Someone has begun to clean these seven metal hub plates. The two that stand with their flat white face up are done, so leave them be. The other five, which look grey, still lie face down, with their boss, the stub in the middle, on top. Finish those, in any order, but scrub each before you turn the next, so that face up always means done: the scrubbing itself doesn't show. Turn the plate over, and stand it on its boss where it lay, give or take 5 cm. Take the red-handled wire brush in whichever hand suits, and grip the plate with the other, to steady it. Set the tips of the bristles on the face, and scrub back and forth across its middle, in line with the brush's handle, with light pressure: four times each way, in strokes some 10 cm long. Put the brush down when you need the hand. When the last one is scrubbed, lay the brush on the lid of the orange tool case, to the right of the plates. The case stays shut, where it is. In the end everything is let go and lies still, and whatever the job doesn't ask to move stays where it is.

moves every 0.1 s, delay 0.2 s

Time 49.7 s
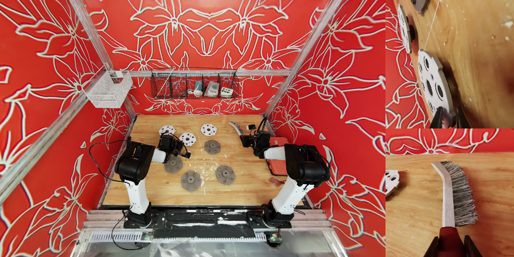C550 R585685382475552582597516520030 L481694375548557567466582455013

R455462480499493530490
R451461486499492529490
R450460489498492528490
R463465494501494521490
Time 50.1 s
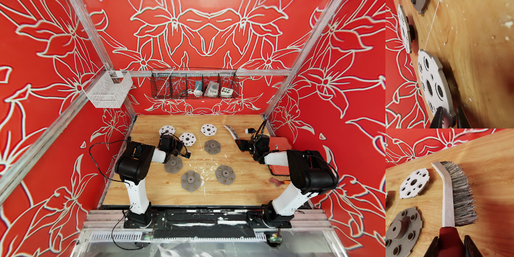C550 R573683373459550576588543520030 L481694375548557567466582455013

R464465493500494521490
R462465492499494522490
R468467494501494518490
R463465495500493519490
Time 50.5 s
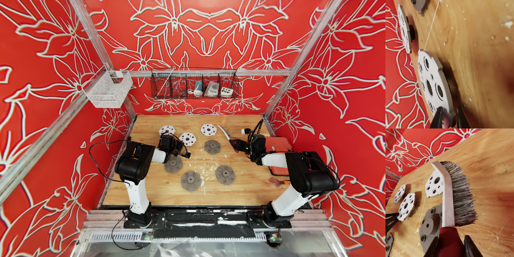C550 R562680370446546571577562518030 L481694375548557567466582455013

R460465497499493520490
R465466499500494517490
R460466502499492518490
R458467507497492518490
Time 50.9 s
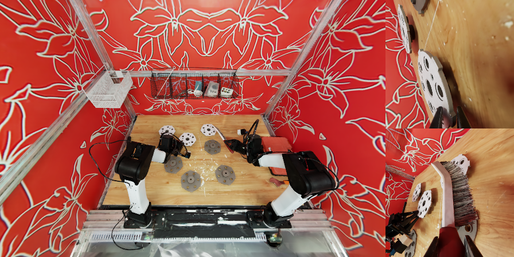C550 R551677367436542565565575515030 L481694375548557567466582455013

R462468509498493516490
R458470508497492517490
R457471506495492518490
R462473507496493517490
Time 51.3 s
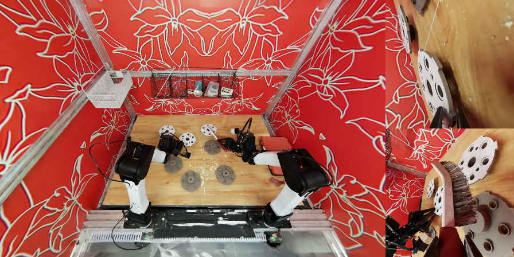C550 R540674367428538558553584511030 L481694375548557567466582455013

R459472508496492517490
R457470510495492517490
R459470511496492515490
R456471511495491515490
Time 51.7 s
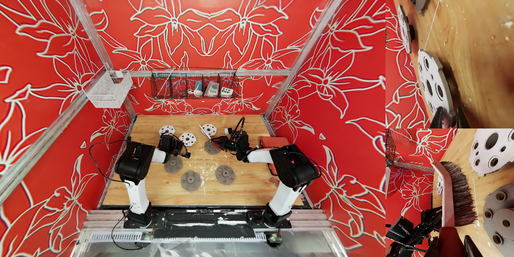C550 R529673368420534550540591502030 L481694375548557567466582455013

R456472512494490514490
R457475513493491513490
R455476512492490513490
R455479511490490513490
